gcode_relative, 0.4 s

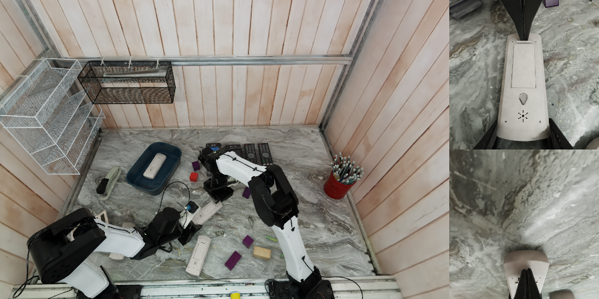R 318 -38 32, -13 12 -98, -73 -68 2, 0. L 240 45 13, 53 -57 -63, -73 -68 0, 48. Camera -138 -68 891, 64 -1 -77, -2 -100 -1

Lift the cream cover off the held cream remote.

T1 G91 G1 X9.0 Y-9.2 Z9.1 A-0.9 B-0.8 C-0.9 S0.5
T2 G91 G1 X0.0 Y0.0 Z0.0 A0.0 B0.0 C0.0 S41.5
